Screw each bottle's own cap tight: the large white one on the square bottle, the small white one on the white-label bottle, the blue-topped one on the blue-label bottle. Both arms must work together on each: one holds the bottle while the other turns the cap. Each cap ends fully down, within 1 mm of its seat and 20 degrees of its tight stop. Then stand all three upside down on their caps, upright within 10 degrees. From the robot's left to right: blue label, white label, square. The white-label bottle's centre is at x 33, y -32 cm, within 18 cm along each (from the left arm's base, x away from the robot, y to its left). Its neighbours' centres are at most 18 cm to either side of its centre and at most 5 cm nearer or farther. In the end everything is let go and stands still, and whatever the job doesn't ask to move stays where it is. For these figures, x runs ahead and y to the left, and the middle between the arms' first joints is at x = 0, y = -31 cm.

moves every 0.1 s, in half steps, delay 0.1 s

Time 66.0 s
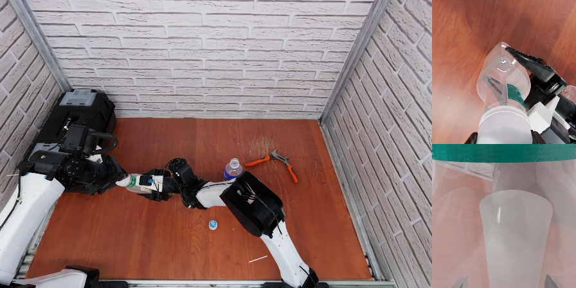C552 R431695362405527516505463593060 L427663349525589538586461535040

R497496496 L502516502526616553500
R497496496 L503516504528618552500
R498494498 L503516504528618552500
R498496498 L503516504529618554500
R498496498 L500500500500500500500
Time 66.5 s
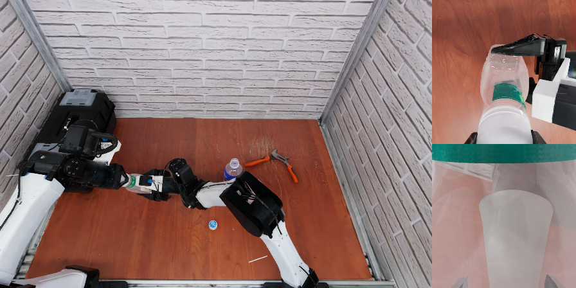C552 R431695362405526517506463593060 L428663349525589538595485472040

R497498496 L500500500500500500500
R499498496 L500500500497494496500
L503502504
R501498504 L503502506
R501498504 L503504506505514505500
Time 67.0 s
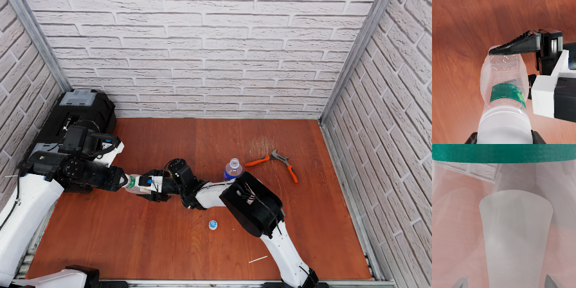C552 R431695361405526515505464593060 L428663348524589538595486473039

R501498504 L505506507508524511500
R503498504 L505506507510532515500
R503498504 L505506507510536515500
L500500500500500500500
L500500500500500500500
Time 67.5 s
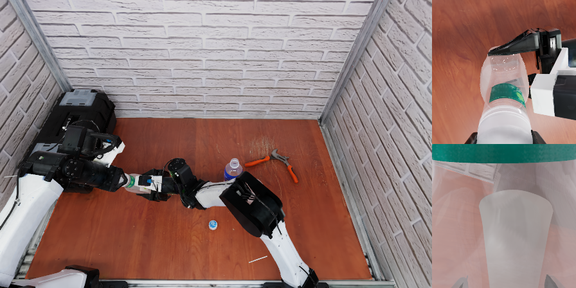C552 R431695362405526516506463593060 L428663348525589538594488468040

hold
hold
hold
hold
R505506503500500502514
R505512505501498504505
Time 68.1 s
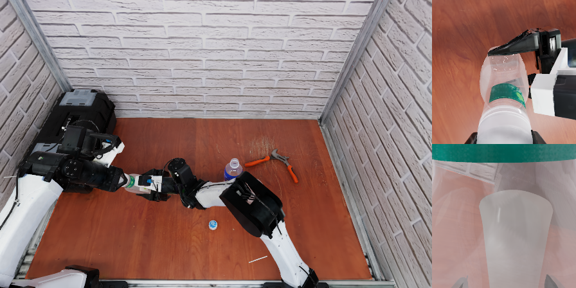C552 R430694361404525514504463593063 L427663348525589538594487469040

R507520509502498510500
R513542518498500510495
R518558524494502511500
R518576524489502510500
R520578527485506504500
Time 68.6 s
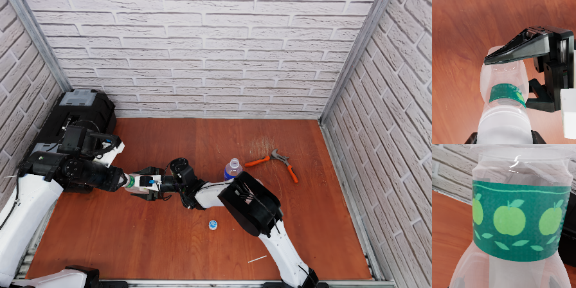C552 R428687358400506503500457590065 L427663348524589538594488469040

R518570526484508500500
R514562524485512494500
R514562524484514490500
R513572528484516486500
R513576530481518485500
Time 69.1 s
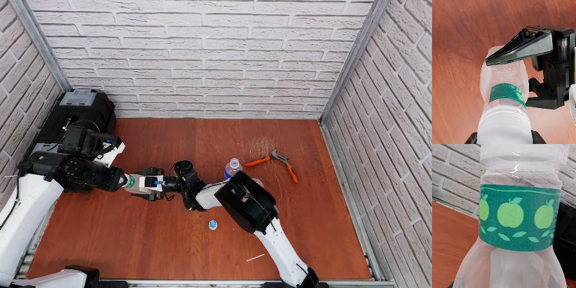C552 R429685357400499500500456590065 L427663348524589538594488468040

R513578532481518483500
R515580534481518483500
R515580534483518482500
R513580532483518482500
R513576528483518482500
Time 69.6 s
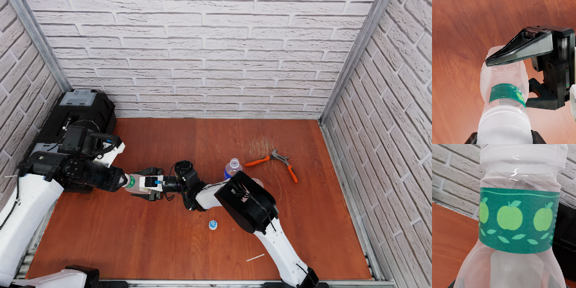C552 R429687358400501501501458591065 L428663348524589538594488468040

R512566526485516484500
R511548517490510487500
R507526507495506493500
R504512501
R502504498
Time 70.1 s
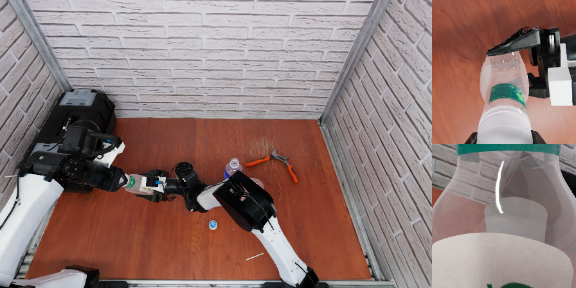C552 R430695361401507507504464593065 L428663348524589538594488468040

hold
R499496496
R499496496
R499496496
R500496498
R500494498
R500496498
R500496498
R498496498
R498494500
R498494500
R500494500
R498496500
R500496500500500502494
R500496500500500502494
R500496500500500502489
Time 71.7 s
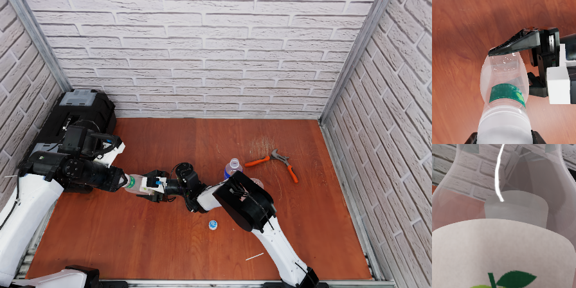C552 R430695361401508508504464593061 L428663348524589538594488468040

R500498500500500502489
R500498498500500502489
R500498500500500502494
R500496500500500502494
R500498500500500502494 L500498502500500500524
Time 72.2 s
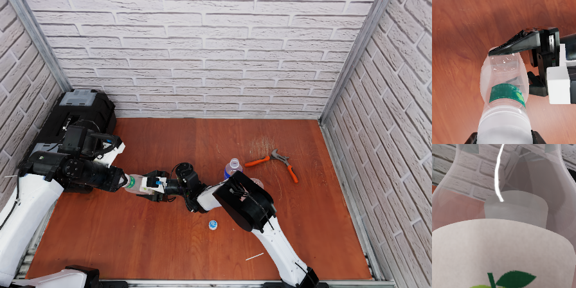C552 R430695361401507508505463593060 L428663348524589538594488468044

R500498500500500502504 L500498502500500500524
L500500500500500500515
R500506500
R500508498
R500510498
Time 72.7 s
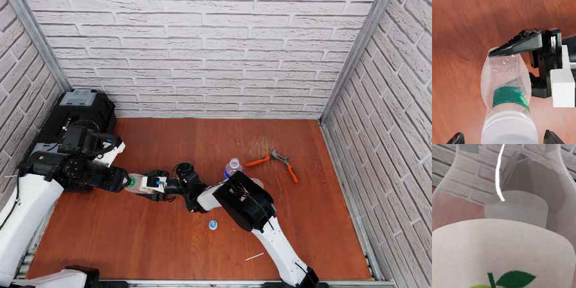C552 R430693361400505508505462592060 L428663348525589539594488468063

R500508500495500497500 L497490494
R502506502495500497500 L495482491
R508486513481504495500 L489462481
R514466522469506495500 L488452474
R535420541443514495500 L494452473495508497500
R554366558425520498500 L500460474491512495500
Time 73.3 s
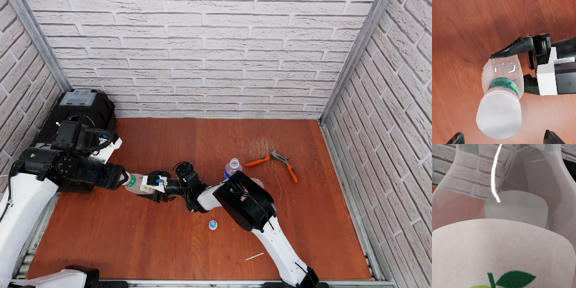C552 R433694364401513510507482598060 L427653347526587541594488467063

R580318558413526503500 L524486486486524488500
R599308549408526504500 L545508501483532484500
R618330530412520504500 L561532515481538481500
R630362516413514503500 L572538521482542476500
R642388504424510504500 L577540528484544474500
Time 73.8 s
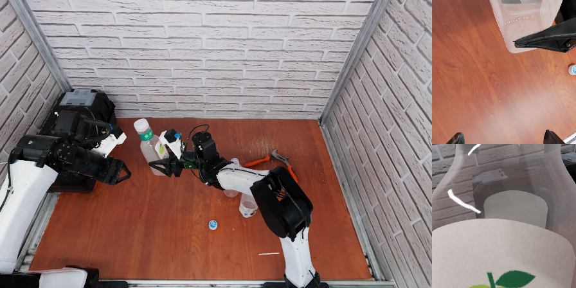C552 R452663375403515520523526594060 L433655349538588529586478455063

R651398493432506507500 L582538534487544472500
R659408479439504510500 L587540537491544469510
R663416470441504513500 L589540537493544467510
R666436462430506517500 L593542538496544464513
R667452456418508521500 L595542540500544460508
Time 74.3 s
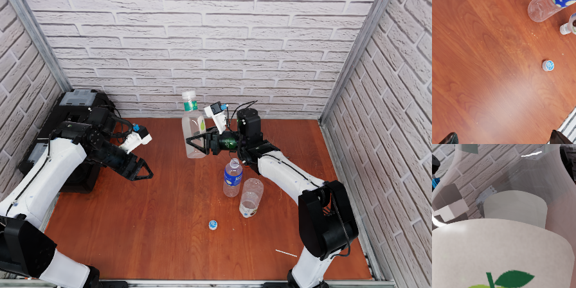C552 R489646378405517525530565570060 L449667358558581507565459436078

R662478446399512526500 L595542540503544457511
R659498441384516532500 L596542542505544455508
R648514434373520540500 L593538540509542454509
R641520433368526547500 L593538538513540451505
R629524429369530553500 L590536534517540451500
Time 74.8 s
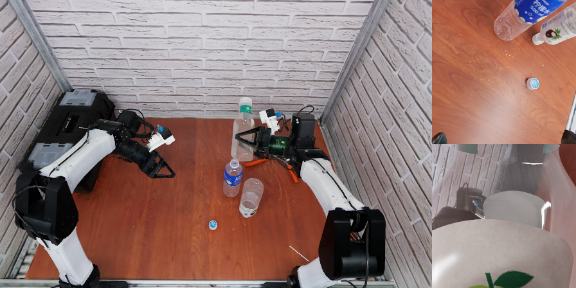C552 R521650374407517533521597508060 L464677365573568494540450424092

R620526429372534559500 L588536535518538449500
R606534425376536564500 L586536535522536448500
R595542422381538567500 L584536531526536445500
R576556415382540573500 L579536528530536445500
R563564411381542577500 L577534528533536442500
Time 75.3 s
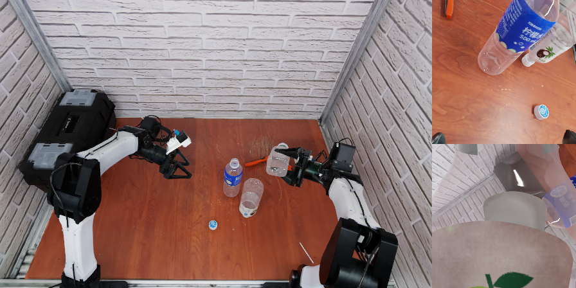C552 R547662363415516550476573436060 L479687372586548484509454412092

R540572409387540580500 L579538526541536437500
R527572413395538581500 L581542526546538432500
R508564432425526562500 L576542519550538431500
R499550454451514546500 L567538514554536431500
R494528477478504526500 L545522503544530443500
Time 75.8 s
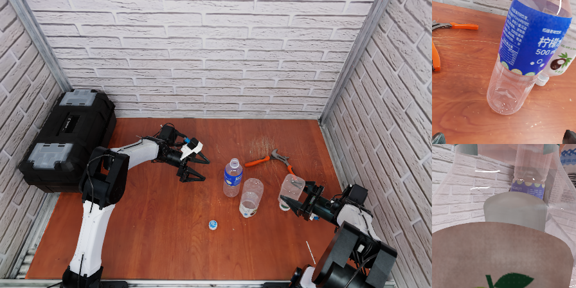C552 R555680348423517561439509421060 L493699378594523474478481404092

R494520485491502518500 L528510500535522454500
R492510489500500510500 L514496498521516468500
R495506493503500508500 L505496493511510478500
R497500496505500505500 L503502491502508486500
R497504494 L500510488497506492500
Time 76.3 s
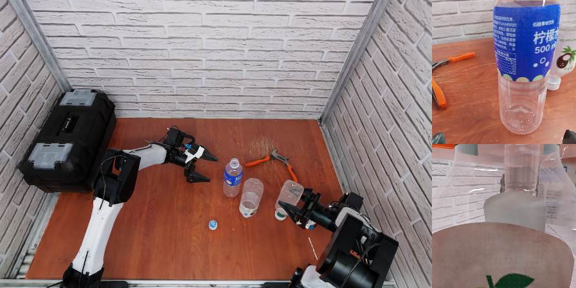C552 R554685347422515561438501421060 L497698380595511469469505405092

R495504495 L498514484491506495500
R495506495 L498516484490504498500
R495506495 L498516486490504498500
R495506495 L498512490492502499500
R495506493 L499510492494502499500
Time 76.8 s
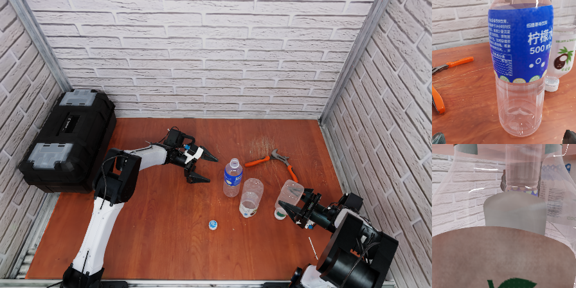C552 R554685347422513562438501422060 L497700378594508467467504406092

R495506493 L499508494
R495506493 L500506498
R495506493
R497506494
R497506494
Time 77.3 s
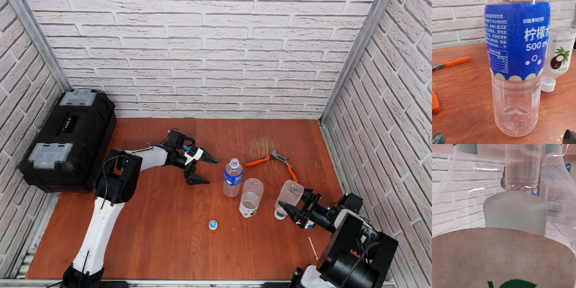C552 R554685347422512561438502421060 L496700378594507467467502406092

R497506494
R497506496
R497506496
R497504496494500501534
R499502496494500501534
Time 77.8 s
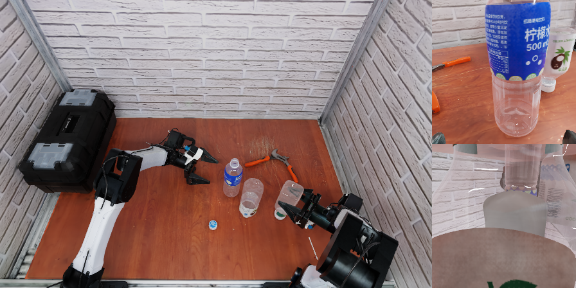C552 R554686346422514561438501421082 L496700378594507467467502406092

R507492493496506503521 L500500500
R519480489502512502500 L500500500500498502500
R540462473504530501500 L500500500499498504500
R554448459507542503500 L502498502501498506500
R560436442508558501500 L505490507503496508500
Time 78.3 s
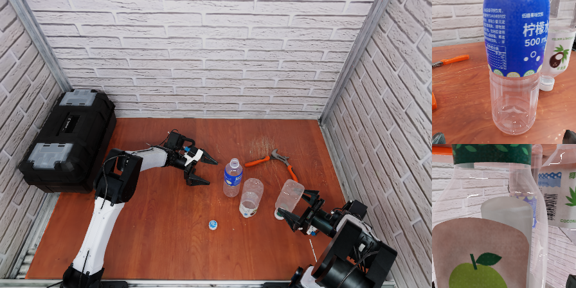C552 R559684342432517572427501431092 L496701377594507467467500406092

R558430430508568501500 L505488509505496507500
R530404449520544475500 L505488509505496507500
R508380474527516451500 L504486510505496507500
R472362504536476421500 L504484510505496507500
R458356519543456400500 L504482510507496507500
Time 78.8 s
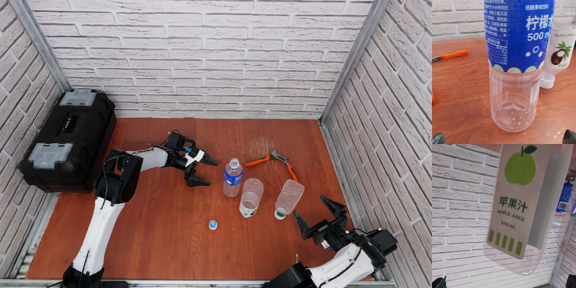C552 R567667334459519589416529455092 L496703377594511468468497405092

R436386518546438392500 L504480512509496505500
R427416511546432390500 L504476510509496503500
R423456502546428394500 L503474508508498501500
R422480494546424396500 L501474506506498499500
R425486487557420400500 L501480504
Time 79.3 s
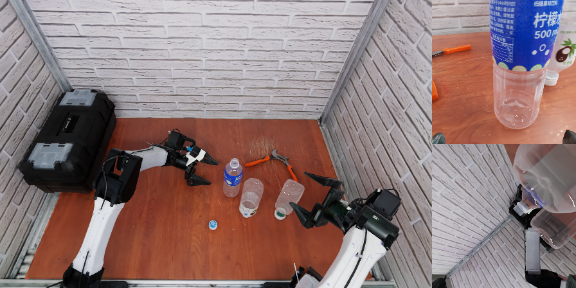C552 R552653336437535570480579442092 L497701378594514470469499405092

R431482488564416403500 L500490502
R436476492575410411495
R436468494582406416495 L500506498
R435466496590404425489 L497506496
R434464494593400433490 L497508496
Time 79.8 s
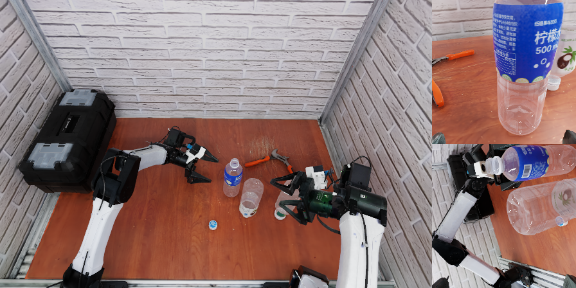C552 R535652333425553539554584491082 L497700378594514470470500405092

R432468494594398443489 L497508496
R433468496595396449489 L498504498
R431480497594394453489 L500504498
R431488499593392457489 L500504498
R430504505589390460489 L500502500
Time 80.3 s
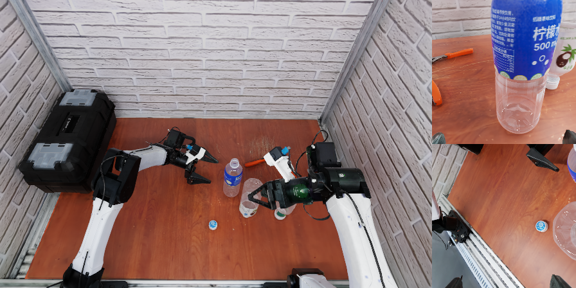C552 R520652329425565513554549568062 L497700378594514470470499405092

R431516511587388460489 L500500500
R430536517580388457493 L500498500500502498500
R429550523576386456500 L500496500
R429574527570386453500 L498496500501502496500
R432592531563388450500 L500492500503504493500
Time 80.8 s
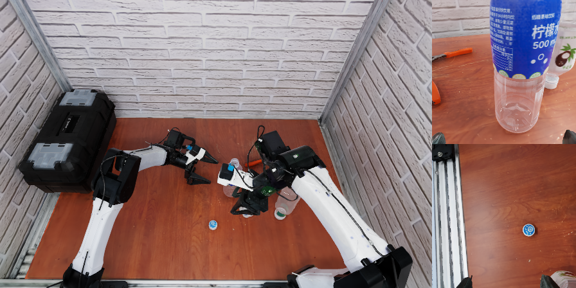C552 R507664328445583491501511599053 L497701378594514470470498405092

R441614536558390446500 L498494500503504491500
R446624541556392445500 L498494500503504491500
R457626549551404452500 L498496500500504490500
R462622553546414458500 L496498501498504490500
R473602549536438472500 L496500499498504490500
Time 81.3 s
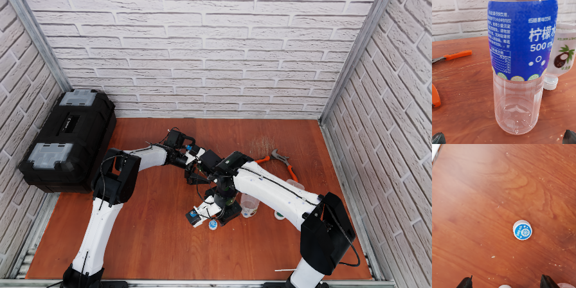C552 R498695331493599492434502575053 L497699378594512469469502405092

R480590540528458484500 L495506497495504493500
R483560531517476495500 L495508497495504495500
R479540523513486504500 L495510497493504495500
R474518518507494509500 L495512497493504497500
R475508510505496509500 L496512499495502497500
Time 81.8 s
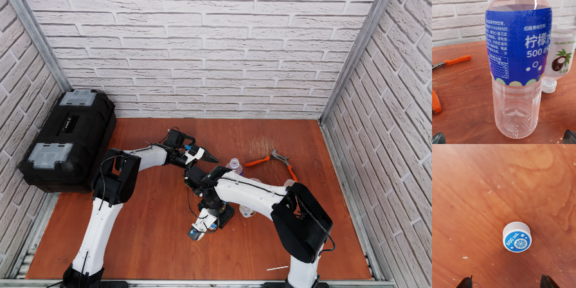C552 R499706334502600500424501565053 L497698377594510468467502406092

R477502506503498508500 L498514498
R478500503501500508500 L498518498
R480500501499500506500 L498518498
R482500499499500506500 L498514498
R484500499499500506500 L498506498
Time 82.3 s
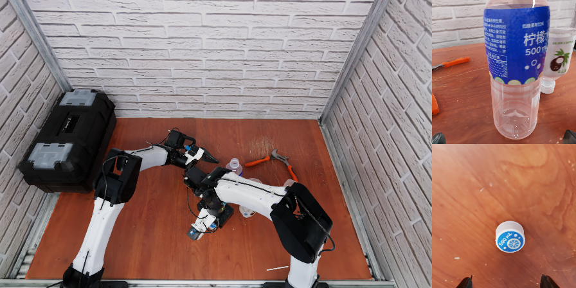C552 R498706335501600502423500564053 L497700377594508467467501406092

R484498499499500506500
R488498500
R492498499 L498496500
R494498501 L498496502
R496496503 L498496502
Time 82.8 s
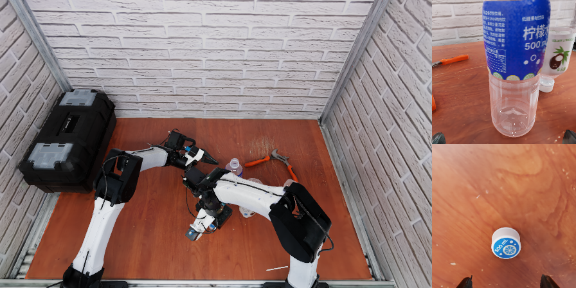C552 R497706334499600501423499564053 L497701377594508467467500406092

R496496503 L498496502
R498496502 L498494502
L498496502
L498496502
L500496502
L500496502
L502494502
L502494502
L500496502
L500496500
L500496502
L502496502
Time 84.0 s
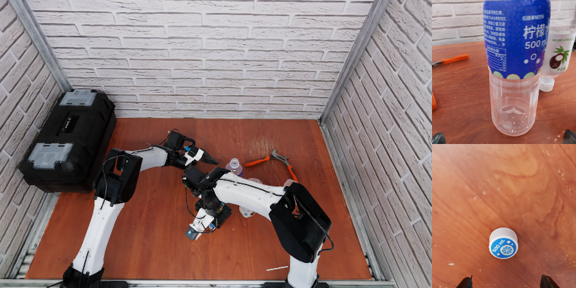C552 R496706335499600501423498564053 L496701377594508467467500406092

L502494502
R500512500 L513498494502504500500
R500524498 L524502486502508500500
R499544496 L550506472500514500500
R503566493 L572522454498518500500
R507570491 L582540443492522503500
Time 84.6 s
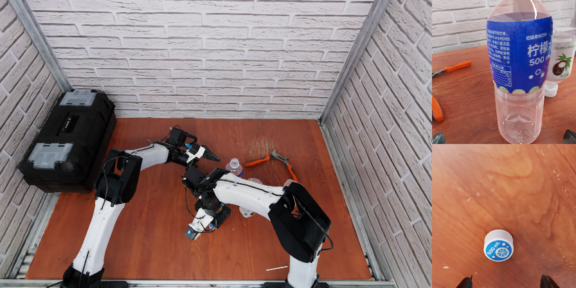C552 R496711335499600502423498564053 L503697375592508462462505408092

R505562493 L578548443491520505500
R500544498 L561540460490516504500
R500532498 L544532469493512505500
R502524498 L529528479493508505500
R505520493 L520528483491506505500
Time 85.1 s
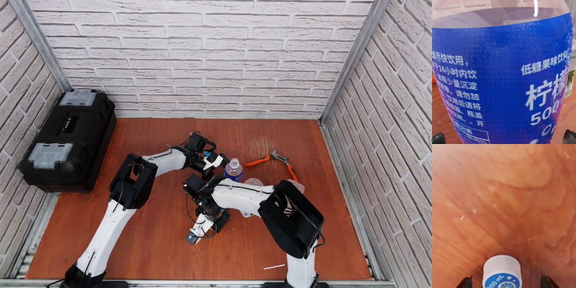C552 R495716335498600502423497564053 L514699369588508454453506412092

R507518493 L510532486491504505500
R509516491 L508532485493504505500
R511516490495500497494 L508532485492504503494
R511516490495500497494 L508530485492502503494
R509514491497500496489 L508530485494502503489
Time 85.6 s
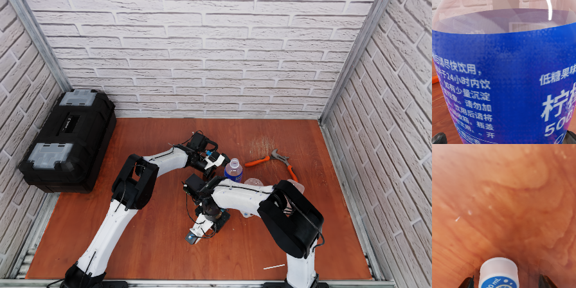C552 R496717335498600502423497564048 L514700369588508453453504412087

R505508493498500498489 L506530485492502503489
R502502498500500500489 L506522487494502503489
R500500500500500500489 L503518491496502503489
R500500500500500500489 L499514496496500503489
R500500500500500500489 L498510498496500503489
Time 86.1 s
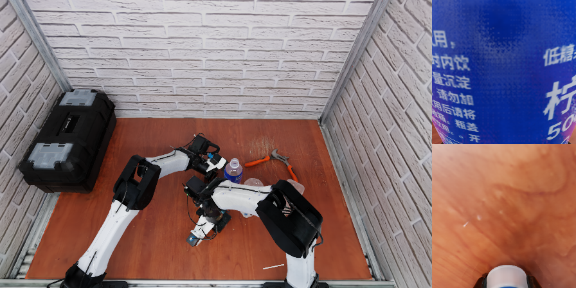C552 R496718334499600501423498564029 L515703367587508452452501413064

R500500500500500500489 L498502500498500500489
R500500500500500500494 L498500500498500500489
R500500500500500500494 L498500500500500500489
R500500500500500500494 L498500500500500500489
R500500500500500500504 L498500500500500500494
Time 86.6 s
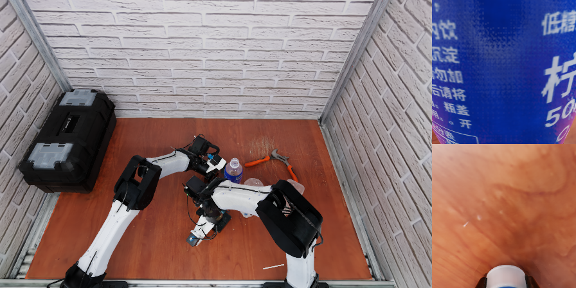C552 R496718334499600501423498564029 L515703367587508452451501413060

L498500502500500500494
L498500502500500500494
L500500502500500500504
hold
hold
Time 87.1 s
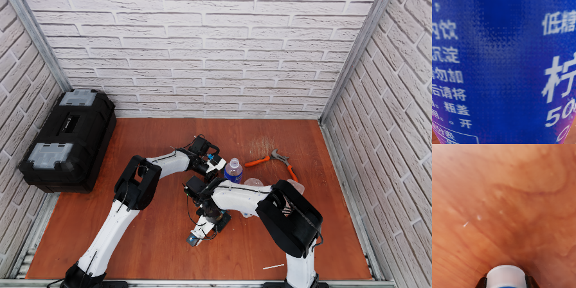C552 R496718334499600501423498564029 L515703367587508451451501413060

R500490500 L498488502
R500480500 L499478504
R496448501 L489468508499494506500
R494416501500500502500 L479458511498490510500
R473378510504502512500 L456452515491484520500
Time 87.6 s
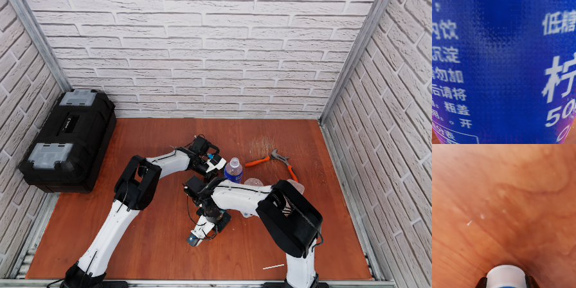C552 R496716334500600500423500564029 L514703366587508451451497413060

R460354516505504521500 L437442524488476526500
R461342524508496527500 L418432529485468531500
R472342529510488527500 L410426530485466533500
R490346538516476524500 L407424525491464532500
R501348548520468523500 L408430520495462533500
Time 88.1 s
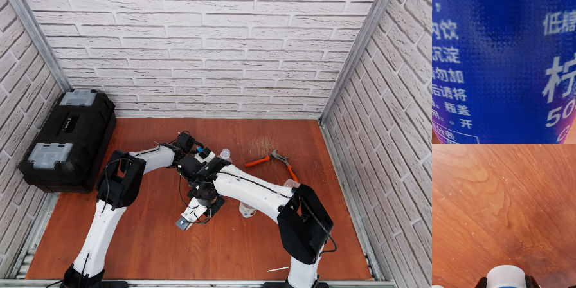C552 R486687342482598508422480560029 L497695370592521467472476407060

R511348557524466525500 L402448509509464533500
R513346557528466524500 L400462510525464532500
R512354551528470526500 L402484505547472531500
R511360547526474526500 L404502505565480530500
R510390539522482523500 L424506506575494525500
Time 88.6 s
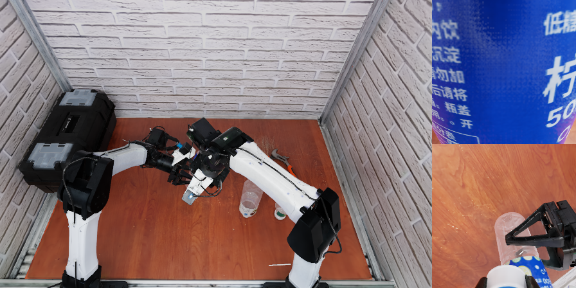C552 R487662355465592519420460544029 L478694368590541487493484401060

R510414537517488520500 L438504506578502520500
R508450523510490513500 L459492508567506514500
R505468519507492507500 L473482508556508509500
R502480512505494505500 L484474513543504505500
R500484510505496503500 L490474512531502503500
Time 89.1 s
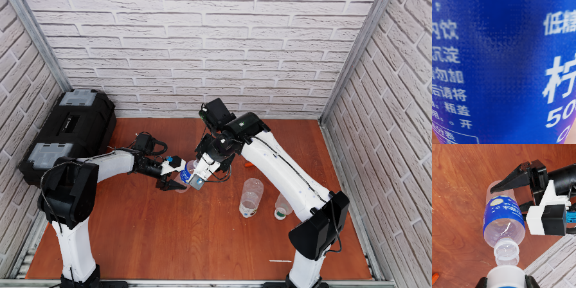C552 R488655358459589521420454539029 L473697367587549495489510401060

R501484508 L491474509522500501500
R504484510 L492474511518498501500
R504482510505498503500 L491474509516498500500
R502482510505500503500 L491474509516496500500
R502484510 L493476507512498500500
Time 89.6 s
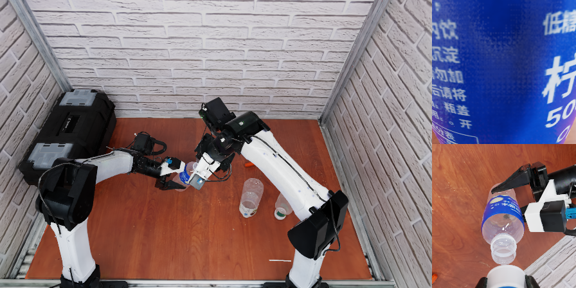C552 R488654358458588521420453538029 L472696367587550498489516402060

R501492506 L497484507508498501500
R503498504 L501494504
hold
hold
hold
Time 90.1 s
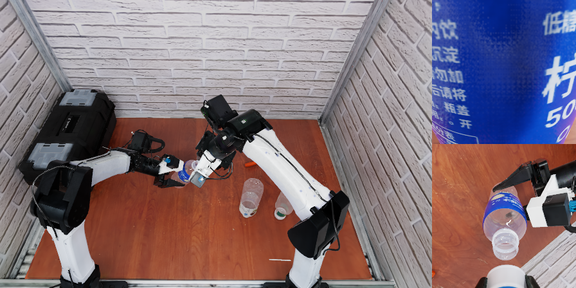C552 R488653359458588522421452538029 L471694368586550501489520403060

hold
R496508503
R493516507
R486532514498498500500
R481546521
R477556522
R477554520
R476544516
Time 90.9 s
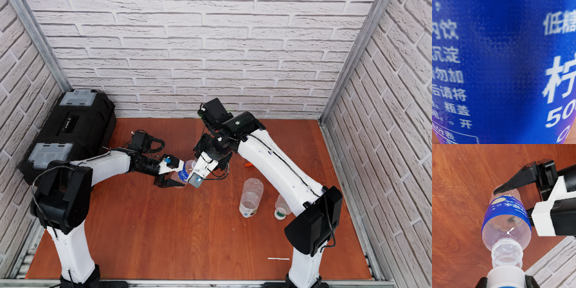C552 R485661362458588520420453538029 L471694368586551501490520403060

R476536514
R479534509
R481536511
R483530509 L502496498
R485530506 L504496497
